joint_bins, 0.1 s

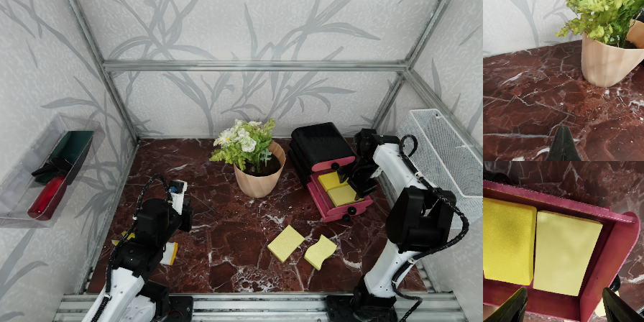R joints -4 106 91 -73 0 58, 352 -331 142, 4 1 -100, -89 -45 -4, 74. L joints -15 36 28 -17 2 0, 264 224 208, 86 -27 -43, -30 -95 1, 0. Camera -131 57 882, 64 0 -77, 0 -100 0

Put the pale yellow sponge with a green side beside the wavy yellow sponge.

128 129 129 127 128 129 202 128 128 128 128 128 128 0
